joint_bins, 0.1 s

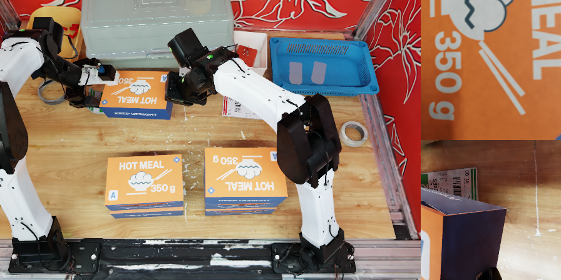R joints 39 120 103 -46 -10 41, 381 42 116, 25 41 -87, 5 -91 -41, 0. L joints 3 113 89 -59 35 99, 403 227 105, 13 -57 -81, -98 8 -21, 70. Camera -128 -16 852, 47 -4 -88, -1 -100 5

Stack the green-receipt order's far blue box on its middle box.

131 120 122 125 129 130 0 128 117 120 125 128 126 196
